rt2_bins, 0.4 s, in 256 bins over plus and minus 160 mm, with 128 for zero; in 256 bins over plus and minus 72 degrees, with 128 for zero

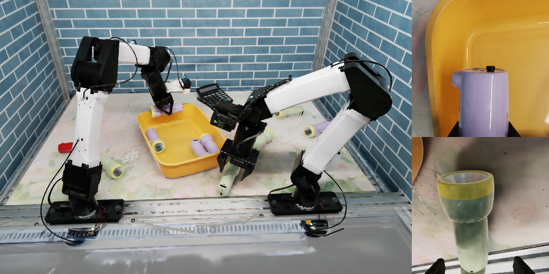R 88 -108 59, 8 19 -98, -40 -89 -21, 61. L 419 95 92, 22 -25 -94, -94 -30 -14, 36. Camera -596 13 664, 82 -5 -57, -6 -100 1

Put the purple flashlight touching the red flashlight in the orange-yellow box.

0 128 129 112 127 128 129 87 124 126 90 133 126 127 255
